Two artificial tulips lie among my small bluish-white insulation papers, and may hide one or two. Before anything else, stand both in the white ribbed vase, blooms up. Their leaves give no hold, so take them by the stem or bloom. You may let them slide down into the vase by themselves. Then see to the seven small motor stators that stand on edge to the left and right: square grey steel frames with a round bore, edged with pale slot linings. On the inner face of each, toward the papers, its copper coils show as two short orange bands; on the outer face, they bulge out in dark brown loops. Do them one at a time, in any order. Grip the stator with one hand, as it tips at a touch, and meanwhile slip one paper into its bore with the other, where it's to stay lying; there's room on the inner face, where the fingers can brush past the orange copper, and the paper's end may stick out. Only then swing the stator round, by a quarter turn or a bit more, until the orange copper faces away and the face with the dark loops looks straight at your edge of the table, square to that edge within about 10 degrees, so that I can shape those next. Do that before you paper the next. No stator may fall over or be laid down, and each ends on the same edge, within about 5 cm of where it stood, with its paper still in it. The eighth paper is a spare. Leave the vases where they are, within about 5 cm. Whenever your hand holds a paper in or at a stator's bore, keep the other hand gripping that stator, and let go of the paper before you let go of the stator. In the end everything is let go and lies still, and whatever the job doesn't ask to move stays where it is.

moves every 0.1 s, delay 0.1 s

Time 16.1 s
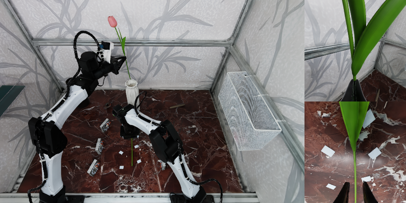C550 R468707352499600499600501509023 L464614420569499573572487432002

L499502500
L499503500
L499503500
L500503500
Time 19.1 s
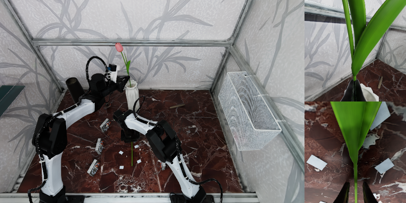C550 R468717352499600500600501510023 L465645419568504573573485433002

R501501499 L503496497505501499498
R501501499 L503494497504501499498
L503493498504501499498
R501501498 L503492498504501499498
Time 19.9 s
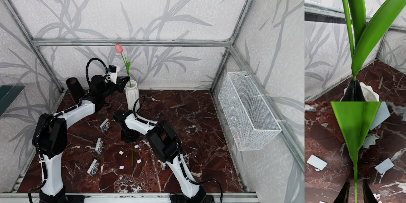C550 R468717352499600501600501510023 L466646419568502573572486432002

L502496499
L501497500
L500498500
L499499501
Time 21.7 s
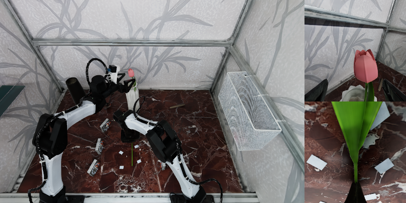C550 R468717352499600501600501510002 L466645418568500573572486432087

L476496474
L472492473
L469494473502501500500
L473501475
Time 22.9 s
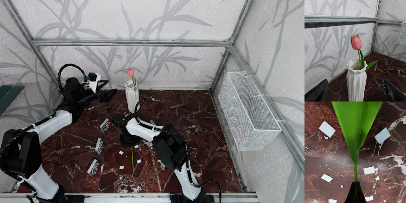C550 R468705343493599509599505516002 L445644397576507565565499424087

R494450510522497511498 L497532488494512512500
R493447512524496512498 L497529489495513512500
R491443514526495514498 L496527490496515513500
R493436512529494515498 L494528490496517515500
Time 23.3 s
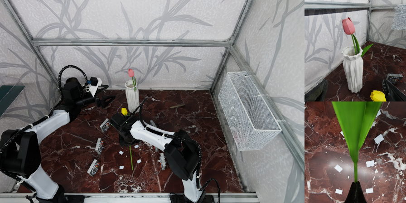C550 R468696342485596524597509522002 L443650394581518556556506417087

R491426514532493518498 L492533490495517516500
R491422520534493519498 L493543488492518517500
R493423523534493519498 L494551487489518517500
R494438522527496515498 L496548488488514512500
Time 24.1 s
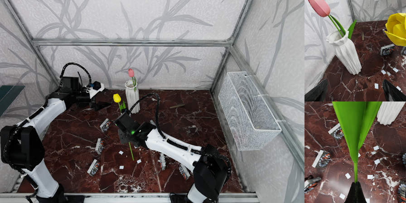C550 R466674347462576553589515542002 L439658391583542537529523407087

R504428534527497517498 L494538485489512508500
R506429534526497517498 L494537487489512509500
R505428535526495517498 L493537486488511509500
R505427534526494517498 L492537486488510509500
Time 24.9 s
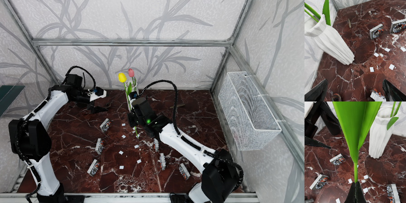C550 R472657366449554567584515552002 L437667387579557521506527404087

R507421532527494516498 L492534486488508509500
R506427525524496515498 L494532486487506506500
R501432517521497513498 L495529486487504504500
R500431519522496513498 L496529486487505505500
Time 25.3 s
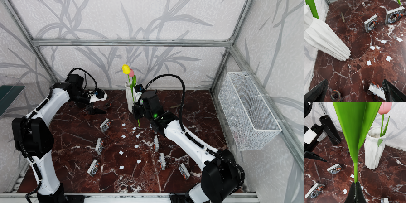C550 R475651373445545570582515555002 L435670387575563517498528404087

R503425527524495514498 L495530487487507506500
R504431524523497513498 L496528488487506505500
R508427526524497514498 L496531485487506506500
R504432516522496512498 L497529484486505505500
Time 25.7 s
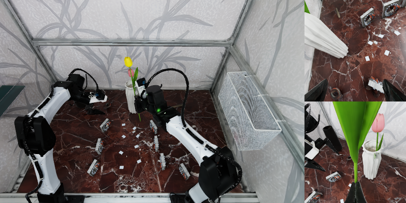C550 R477644381440535572579515559002 L433672386572569513491528404087

R505426521525495513498 L496529484487506506500
R509422526527496514498 L496531484487507507500
R508428520524497512498 L497529483486506505500
R508425520525496512498 L497530482486507506500
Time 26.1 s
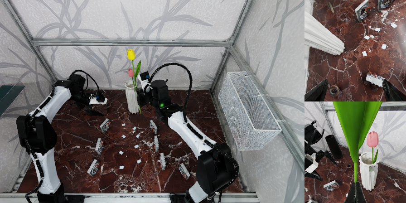C550 R478638387436526572576514563002 L432675386568573511485528405087

R506430512523496511498 L498527483486505505500
R504426519526496512498 L497530482486507507500
R504426525527496512498 L497532480486508509500
R504426527527497512498 L496533480486509509500
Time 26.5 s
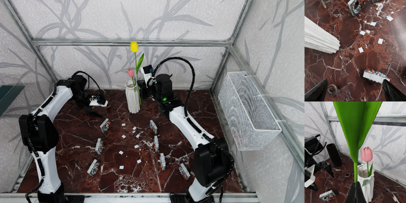C550 R478631396431514571573512568002 L431678385562578506477526406087

R497432525526497512498 L494535478485510511500
R491438518524497511498 L494535478485510511500
R488442514522498510498 L493534478485509510500
R494446507519499509498 L495529478485507508500
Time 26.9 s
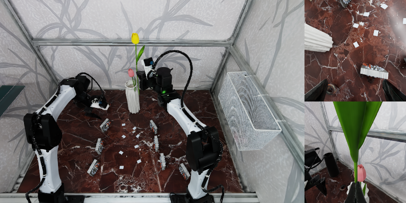C550 R476627407429504570570509571002 L429683384553585501465523409087

R496447502518500508498 L495527478486506507500
R495447499518500508498 L496525479486505506500
R494447499517500508498 L497525479486504505500
R495450499516501508498 L497525479485504505500
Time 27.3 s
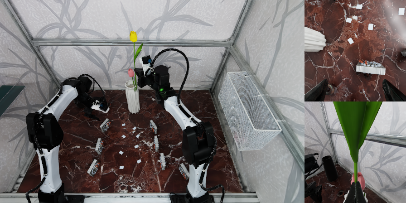C550 R474627410428501569569507572002 L428684383548588500460522411087

R497452499515501507498 L498525479485503504500
R498452499515501507498 L498526479484503504500
R498452499515501507498 L498525479485503504500
R498452499515501507498 L498525479484503504500
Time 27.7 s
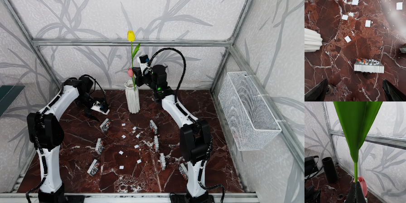C550 R470627413427499568568507573002 L427686382544590498456520413087

R500452496515501507498 L498523479485502503500
R502452494514501507498 L499521480484501502500
R504451493514502507498 L499520480485501501500
R504451493514502507498 L500519480485500500500
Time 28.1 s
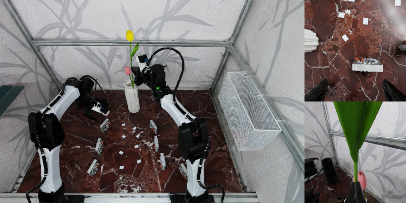C550 R469627414427499568568506573002 L427687382542591497454519413087

R504451493514502507498 L500519480485500500500
R504451493514502507498 L501517481486500500500
R505454493513502507498 L501511484489500500500
R505463494511502505498 L501503488492500499500
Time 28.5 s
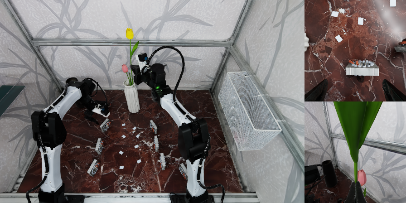C550 R469623413427495568568504573002 L427692380541591490453511412087

R505474494508501504498 L501498492496500499500
R504481495505501503498 L502497496
R503486495503500502498 L502498498
R503490495 L502498500
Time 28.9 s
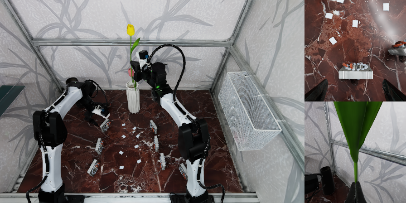C550 R470617413428487568569501573002 L427692377540590485453506412087

R502493496 L501498501
R502497497 L501499501
hold
R500506501
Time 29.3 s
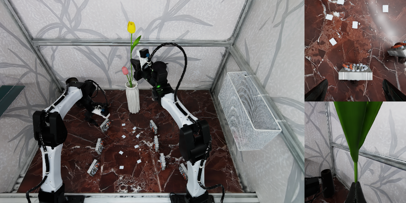C550 R470613412428484568569500573002 L427692377541590485453506412087

R499507502
R499507502
R499507502
R499507502
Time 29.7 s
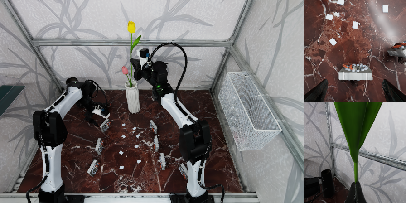C550 R470613412428484568569501573002 L427692377541590485453507412087

R499507502
R499507502
R499507502
R497513505
R495520508
R493529510
R491538513
R490550514
R489555513
R490555510
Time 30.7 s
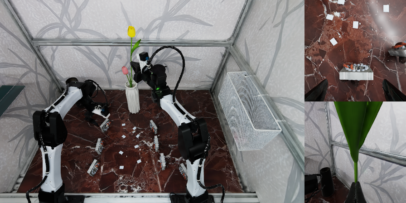C550 R469623414428486568569501573002 L427692377541590485453507412087

R491548507
R493539505
R495532504
R496527504
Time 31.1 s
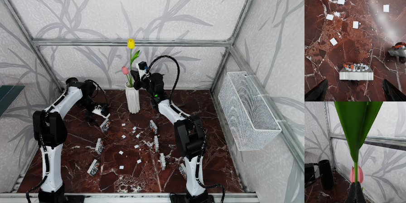C550 R468635415428487568568502573002 L427692377541590485453507412087

R496524503
R495524503
R496524504
R495524504
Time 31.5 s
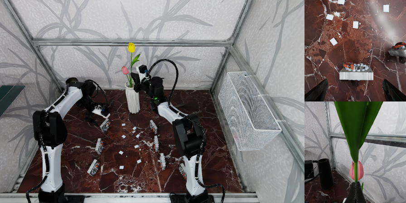C550 R468638415428485567568501573002 L427692377541590485453507412087

R496525504
R496525504
R496525504
R496522504
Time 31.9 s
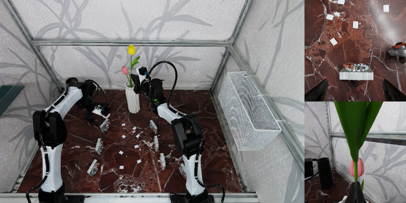C550 R467641415428485567568501573002 L427692377541590485453507412087

R497520504
R497518503
R497517503
R497518503
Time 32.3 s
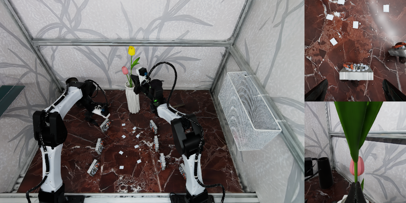C550 R467641415428484567568501573002 L427692377541590485453507412087

R497518503
R497516503
R498511503
R500503501
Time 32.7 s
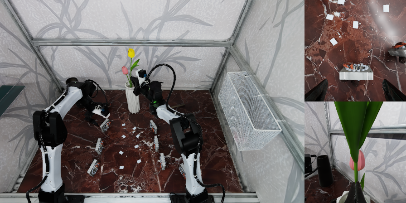C550 R466646416428487568568502573002 L427692377541590485453507412087

R501497500
R501496500
R500497500
R500497500
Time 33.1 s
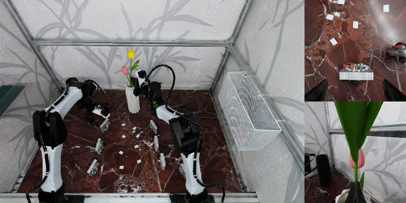C550 R466646416428486568569502573002 L427692377541590485453507412087

R500497500
R500497500
R500497499
R500498500
R500498500
R500499500500500500540 L500511499498500500500
R500500500500500500540 L501522499496500500500
R511499490500500500534 L501529498495500501500
R522498480500500500509 L501535497494500501500
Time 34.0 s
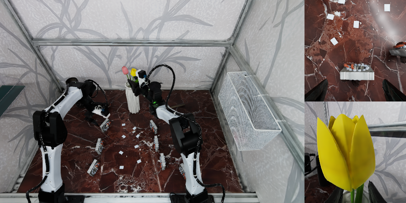C550 R466646416428486568569502573042 L427693378541590486453507412087

R532496470500500500505 L501539497494500501500
R526480475503499502500 L500535497494500501500
R528468473506499503500 L499527498495500501500
R528470469506498502500 L499520498496500501500
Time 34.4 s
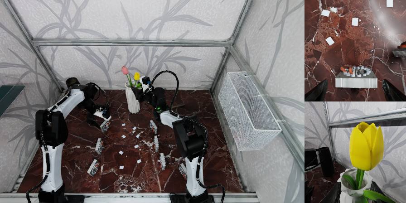C550 R474650409429490569569503572049 L427699378541590484453506412087

R531482461503497500500 L499517497496500501500
R523485472503498500500 L499517496495500501500
R513493471501497498500 L499517496495500501500
R505505467499496496500 L499516496495500501500
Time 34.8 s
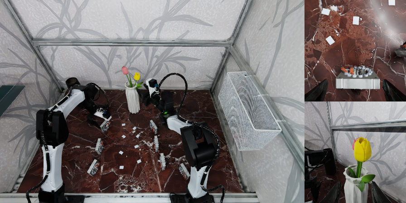C550 R481647400428489569569502572049 L428700378541590483453505412087

R504517460496495493500 L499511496497500501500
R497521460495495491500 L499504498
R489523462494495490500
R483528463493494489500 L499498501
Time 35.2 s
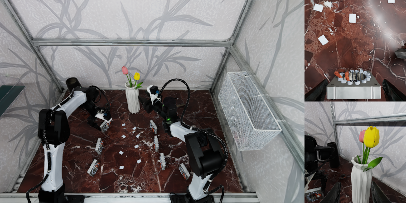C550 R481654389425497567567500575049 L427704377540589480453502412087

R489524475493496491500 L499498501
R492527477492498490500 L500498501
R492529476492498489500 L500498501
R489534469491498488500 L500498501
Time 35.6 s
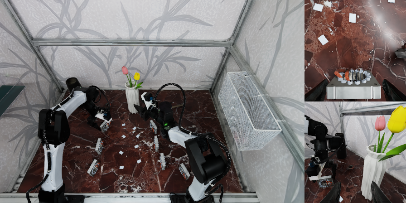C550 R476662381423508563563499577049 L427704377540589480453502412087

R492526475493498491500 L500498501
R493527476493498491500 L500498501
R493528476493498490500 L500498501
R490532470492498489500 L500498501
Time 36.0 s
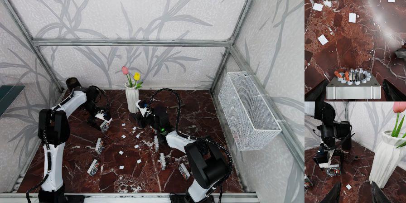C550 R472670373422519560561499579049 L427704377540590480453502412087

R492525475493498491500 L500498501
R494526476493498491500 L500498501
R494527475493498490500 L500498501
R492533469492498488500 L500498501
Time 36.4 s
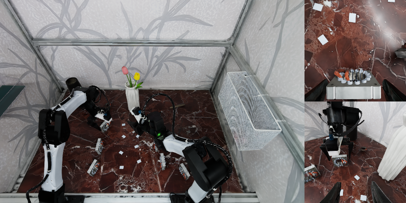C550 R468678366423530556559499581049 L427704377540590480453502412087

R494526474493498491500 L500498501
R495526475493498490500 L500498501
R495527475492499490500 L500498501
R492533470491498488500 L500498501
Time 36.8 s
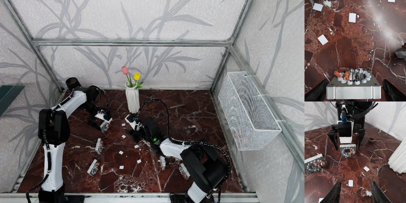C550 R464686358424539552556498583049 L427704377540590480453502412087

R494529474492498490500
R497533476491499490500
R497538475491499488500
R495544471489499487500
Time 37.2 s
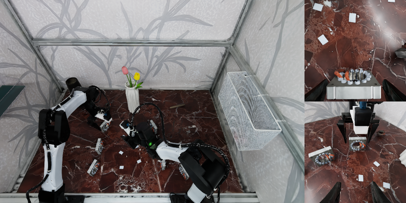C550 R460690352425546548553498585049 L427704377540590480453502412087

R496541473489498488500
R499536478490500490500
R501531483491501491500
R500528483492500492500
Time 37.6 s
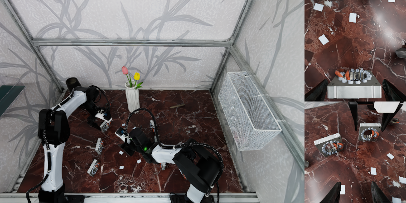C550 R457699344429556542550498587049 L427703377540590481453502412087

R499526484492500492500
R500522487493500493500
R501518489493501494500
R500515491494501495500
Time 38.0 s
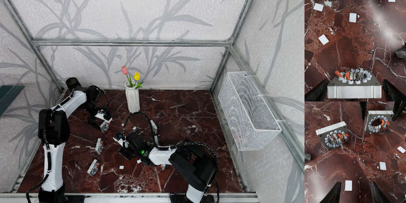C550 R456705339431562539548499587049 L427703377540590481453502412087

R499513492495501496500
R498513492495500496500
R498512493495500496500
R499509495495500497500
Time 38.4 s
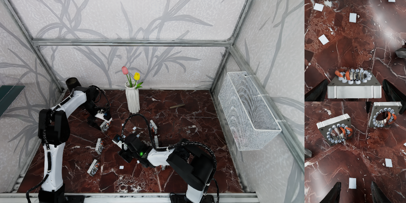C550 R455707337433564537548500588049 L427703377540590481453502412087

R499506497496501498500
R500505498496501498500
R500505498497501498500
R500505498497500498500
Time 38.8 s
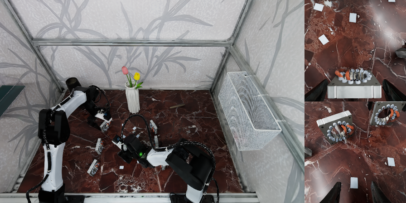C550 R455708337433565537548500588049 L427703377540590481453502412087

R500505498497500498500
R500504498497500499500
R500503498
R500502498
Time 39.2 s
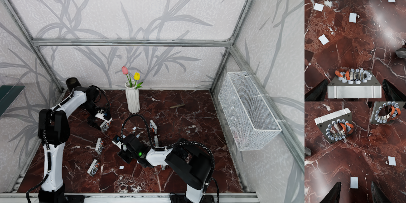C550 R455709337434566536549501587049 L427703377540590481453502412087

hold
hold
hold
hold
R499499499500500500475
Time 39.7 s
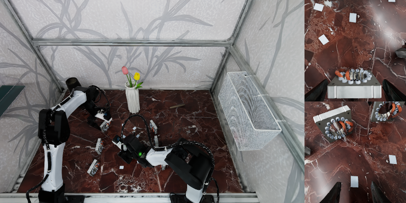C550 R456709337435567536549501587049 L427703377540590481453502412087

R499499499500500500475
R500499500500500500487
hold
hold
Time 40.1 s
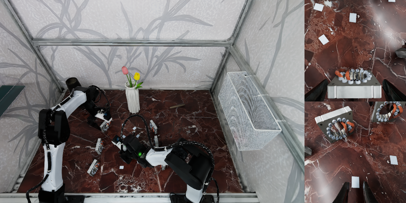C550 R455709336435567535549502587025 L427703377540590481453502412087

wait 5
R499506499
R499511498500499500500
R499514498
R499512499
R499510499
R500510498
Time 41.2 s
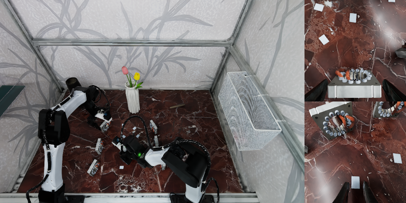C550 R455712336435568535549502587025 L427703377540590481453502412087

R500512498
R502514497
R503515496
R503512496
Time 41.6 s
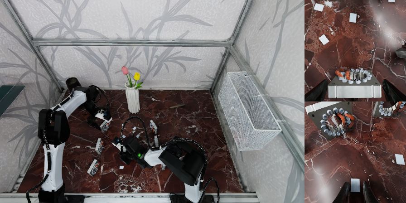C550 R454714337435567535549502587025 L427703377540590481453502412087

R502508497
R502505497
R502505497
R503506497
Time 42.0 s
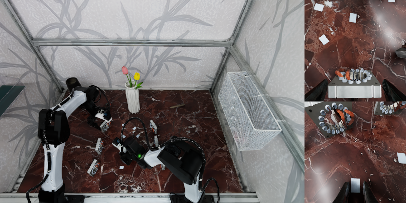C550 R454716337435567535549502587025 L427703377540590481453502412087

R503506496
R503506497
R501503498
R501502498
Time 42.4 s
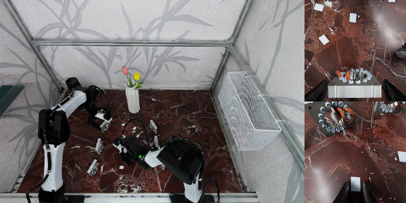C550 R455716336434566536549502587025 L427703377540590481453502412087

R501503498
R501502498
R501503498
R501503498
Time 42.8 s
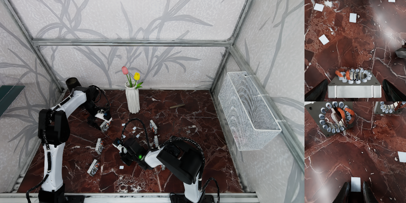C550 R455716336434566536549502587025 L427703377540590481453502412087

R501502499
R502502499
R502503499
R502502499
R502502499
R501502499499499499495
R500501500499499499495
R500501500499499499495
R501501501500500499495
R501501501500500499495
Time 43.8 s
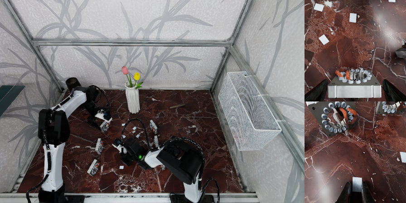C550 R454716336433566534548502588018 L427703377540590481453502412087

R501501502500500499495
R501501502500500498495
R501501502500501499495
R501501502500501499495
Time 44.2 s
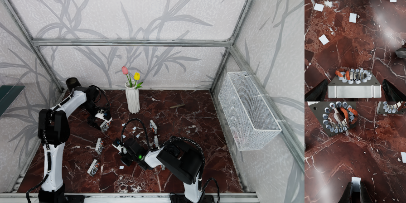C550 R454716335433566534547503588014 L427703377540590481453502412087

R501501502500501499495
R501501502500501499509
hold
hold
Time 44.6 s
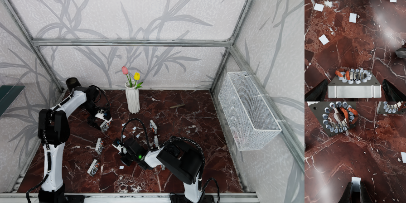C550 R454716335433566534547503588014 L427703377540590481453502412087

hold
R501486501 L500500500500500500460
R501471501 L500500500500500500460
R501467501 L500500500500500500460
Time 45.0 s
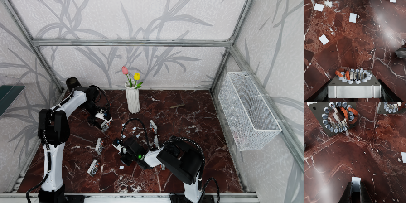C550 R455716335435569533547503588014 L427703377540590481453502412067

R495460511498503509500 L500500500500500500460
R486455523496506518500 L500500500500500500460
R481459532494509525500 L500500500500500500460
R478461535492510529500
